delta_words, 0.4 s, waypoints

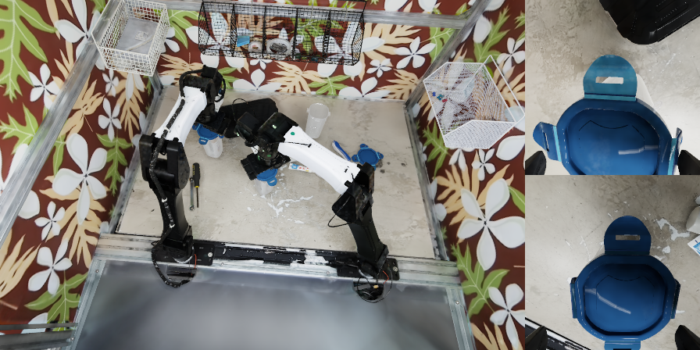R 17 768 428, -7 99 13, 87 -1 49, 93. L -177 783 602, -10 97 20, 93 16 -33, 93. Camera 944, 1 88 47, 100 -2 0

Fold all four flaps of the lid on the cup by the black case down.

R open 1 L left 4 down 6 away 1 tipnear 3 tipright 6 open 1
